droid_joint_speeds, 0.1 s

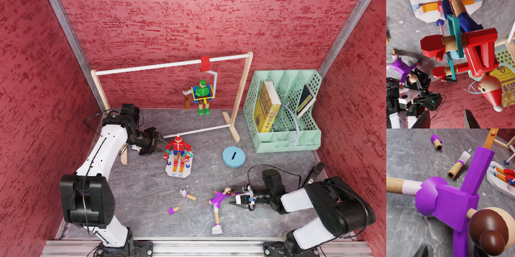R joints 16 91 13 30 -59 -71, 199 -105 46, 12 91 -40, 89 8 44, 41. L joints -3 93 83 -66 44 -88, 330 172 219, 14 -70 -70, 96 -8 28, 34. Camera -119 73 890, 63 -1 -77, 0 -100 2

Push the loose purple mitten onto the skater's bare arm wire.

[0.14, 0.17, -0.02, 0.32, 0.11, 0.16, 0.54, 0.00, 0.00, 0.00, 0.00, 0.00, 0.00, 0.62]
